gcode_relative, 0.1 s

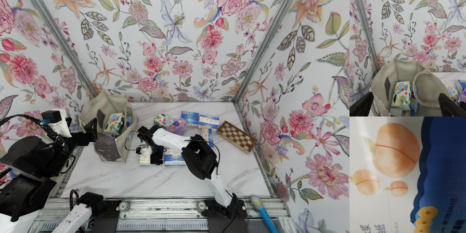R 257 34 43, 0 -1 -100, 100 1 0, 94. L 241 287 407, 100 0 -9, 0 -100 -2, 94. Camera -59 -61 793, 64 0 -77, 0 -100 0

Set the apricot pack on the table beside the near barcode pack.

T1 G91 G1 X-1.3 Y-2.9 Z3.9 A-0.7 B0.5 C0.0 S95.2
T2 G91 G1 X0.0 Y0.0 Z0.0 A0.0 B0.0 C0.0 S94.7
